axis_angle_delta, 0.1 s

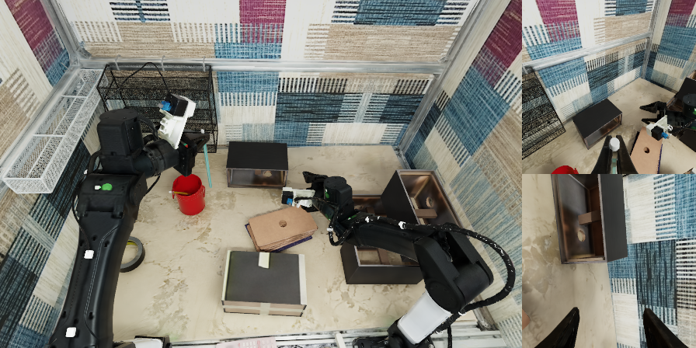R 447 -111 155, 89 29 -35, 40 -12 91, 60. L 356 167 444, 69 -68 -24, -70 -71 0, 4. Camera -118 92 888, 64 -7 -77, -7 -100 3

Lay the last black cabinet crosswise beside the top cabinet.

right position: 1.8 2.9 -0.2; rotation: -0.22 -0.86 0.46 8.4; gripper: 6.0
left position: 0.0 0.0 0.0; rotation: -0.06 -0.81 -0.58 0.1; gripper: 0.0
